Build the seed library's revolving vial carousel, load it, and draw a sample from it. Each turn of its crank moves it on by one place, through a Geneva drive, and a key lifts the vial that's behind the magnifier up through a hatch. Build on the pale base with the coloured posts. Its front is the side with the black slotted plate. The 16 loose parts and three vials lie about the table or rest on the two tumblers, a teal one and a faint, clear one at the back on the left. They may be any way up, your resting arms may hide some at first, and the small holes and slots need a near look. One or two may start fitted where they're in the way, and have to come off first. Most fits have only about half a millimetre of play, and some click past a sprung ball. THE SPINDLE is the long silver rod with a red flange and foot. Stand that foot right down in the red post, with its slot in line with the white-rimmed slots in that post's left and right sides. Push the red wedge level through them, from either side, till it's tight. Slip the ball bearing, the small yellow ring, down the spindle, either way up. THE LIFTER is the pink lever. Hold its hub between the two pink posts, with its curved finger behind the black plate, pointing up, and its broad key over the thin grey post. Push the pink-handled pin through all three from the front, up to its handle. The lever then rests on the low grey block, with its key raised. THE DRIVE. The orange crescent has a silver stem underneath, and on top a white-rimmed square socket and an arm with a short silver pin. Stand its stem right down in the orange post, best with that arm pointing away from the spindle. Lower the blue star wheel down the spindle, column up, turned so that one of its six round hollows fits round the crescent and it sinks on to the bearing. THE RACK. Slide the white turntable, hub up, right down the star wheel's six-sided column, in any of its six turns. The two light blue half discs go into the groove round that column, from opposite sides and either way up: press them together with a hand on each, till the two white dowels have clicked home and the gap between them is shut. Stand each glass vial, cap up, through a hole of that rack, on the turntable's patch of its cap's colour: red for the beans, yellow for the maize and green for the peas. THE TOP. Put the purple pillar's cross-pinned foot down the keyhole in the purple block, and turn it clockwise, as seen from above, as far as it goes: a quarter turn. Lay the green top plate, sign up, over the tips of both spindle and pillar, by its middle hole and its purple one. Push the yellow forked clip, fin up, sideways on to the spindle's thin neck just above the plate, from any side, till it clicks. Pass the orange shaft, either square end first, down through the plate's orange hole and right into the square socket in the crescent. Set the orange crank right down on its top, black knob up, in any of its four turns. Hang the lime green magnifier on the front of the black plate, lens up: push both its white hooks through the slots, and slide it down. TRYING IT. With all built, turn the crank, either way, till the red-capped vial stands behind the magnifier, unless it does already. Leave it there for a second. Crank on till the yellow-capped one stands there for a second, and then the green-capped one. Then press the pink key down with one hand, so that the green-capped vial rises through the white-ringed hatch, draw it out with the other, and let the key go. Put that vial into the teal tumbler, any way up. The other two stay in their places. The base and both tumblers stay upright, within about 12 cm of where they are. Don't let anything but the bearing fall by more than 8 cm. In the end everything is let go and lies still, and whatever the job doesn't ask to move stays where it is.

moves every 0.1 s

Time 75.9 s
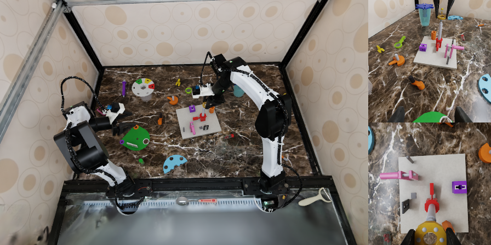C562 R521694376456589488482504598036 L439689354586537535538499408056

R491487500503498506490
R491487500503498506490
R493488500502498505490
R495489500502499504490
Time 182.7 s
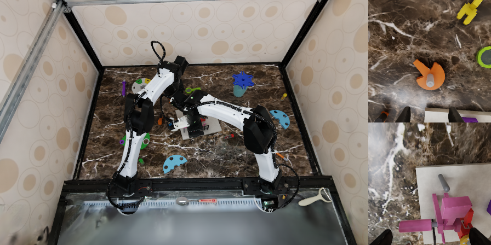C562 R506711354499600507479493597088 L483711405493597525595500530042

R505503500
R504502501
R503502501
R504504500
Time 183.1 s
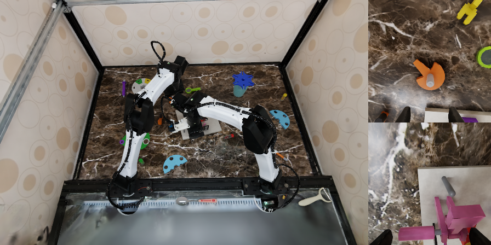C562 R506714353499600507477493597088 L483711405493597525595500530042

R503501500
R503498501
R502496502
R503496501
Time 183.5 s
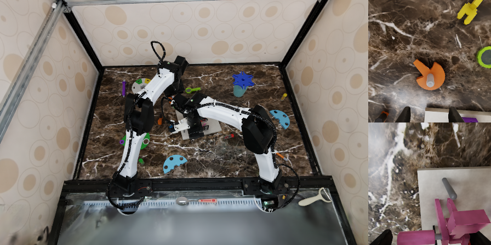C562 R506714353499600507477493597088 L483711405493597525595500530042

R504496500
R504496500
R504496500
R503496501
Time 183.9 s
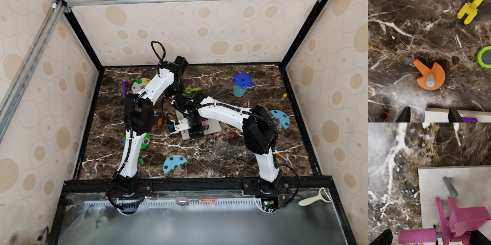C562 R507714353499600507477493597088 L483711405493597524595500530042

R502497501
hold
hold
hold
R500502500500500500493
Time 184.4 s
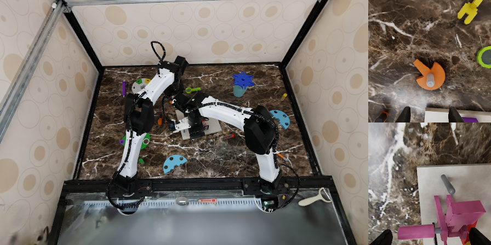C562 R507713353498600508478492597087 L483711405493597524595500530042

R500502502500500500493
R500502503500500500488
R499501504500500500491
R498501503500499500488
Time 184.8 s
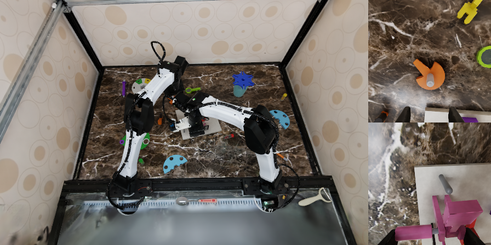C562 R507713354497600508478491597073 L483711405493597524595500530042

R498501503500499499492
R498501501500500499489
R499501500499500499493
R499501500499500499494
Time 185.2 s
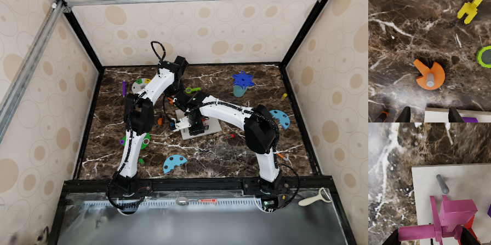C562 R507713355497600509478491597067 L483711405493597524595500530042

R499501500499500499494
R499501499499500499504
hold
hold
hold
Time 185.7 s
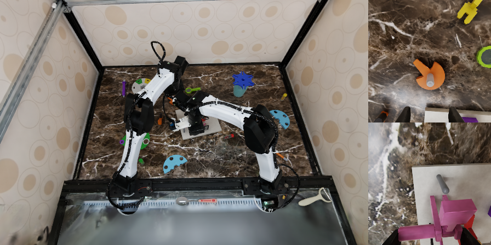C562 R507713355497600508478492597067 L483711405493597524595500530042

hold
hold
R500501500500500499519
R500501500500500499519
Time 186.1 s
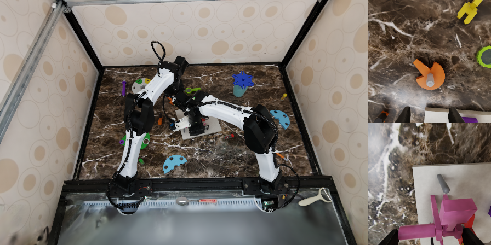C562 R507713355498600508478492597079 L483711405493597524595500530043

R500502501500500500512
R500504501
R500504501
R500504500
R500504500
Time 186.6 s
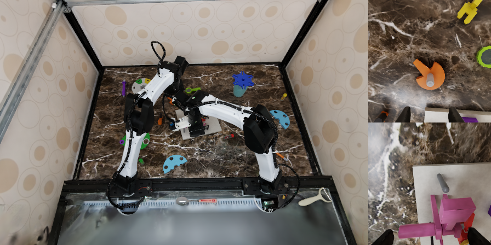C562 R507713355498600507478492597085 L483711405493597524595500530043

R500503500
R500502500
hold
hold
hold
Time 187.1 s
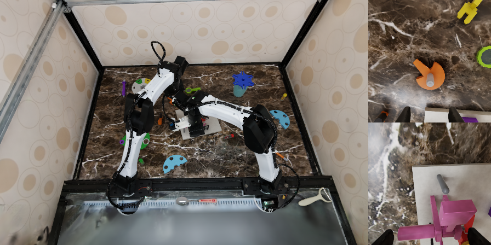C562 R507713355498600507478492597085 L483711405493597524595500530043

hold
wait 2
L499510504
L498519507
L499519507
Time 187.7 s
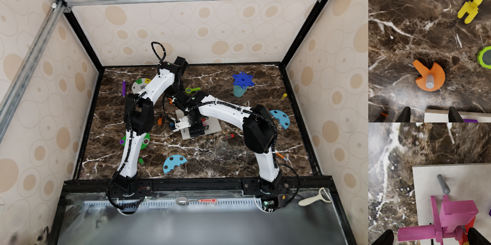C562 R507713355498600507478492597085 L483712405493597524595500530043

L499523508
L499525509500500499500
L498529508
L497527507
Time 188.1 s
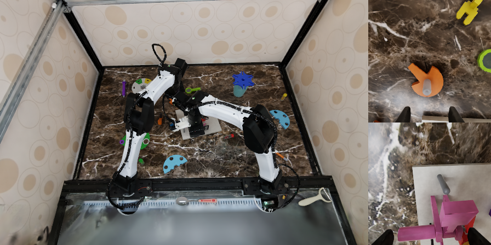C562 R507713355498600507478492597085 L483715407494596526595498530043

L497526508
L496526507
L496528506
L496527505497500501500
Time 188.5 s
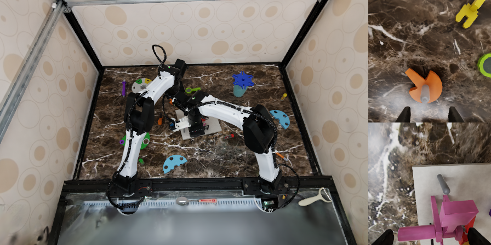C562 R507713355498600507478492597085 L484717408495596527595497530043

L495528504497500501500
L495528504497501501500
L495527504497501502500
L496524503497500502500
